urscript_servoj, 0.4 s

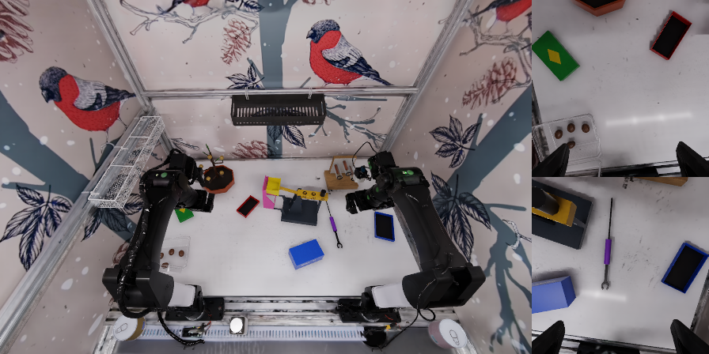R joints 4 82 90 -83 -1 -7, 284 -284 243, 26 4 -96, 18 -98 1, 90. L joints -1 82 89 -82 2 5, 285 292 247, 28 -3 -96, -10 -99 0, 90. Camera -121 34 899, 64 2 -77, 1 -100 -2
servoj([0.0631, 1.4352, 1.5706, -1.4456, -0.0160, -0.1282]) # right
rq_move(0) # right
servoj([-0.0251, 1.4257, 1.5610, -1.4252, 0.0377, 0.0833]) # left
rq_move(0) # left

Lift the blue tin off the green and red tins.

servoj([0.2261, 1.3846, 1.3872, -1.3526, -0.0502, -0.4940]) # right
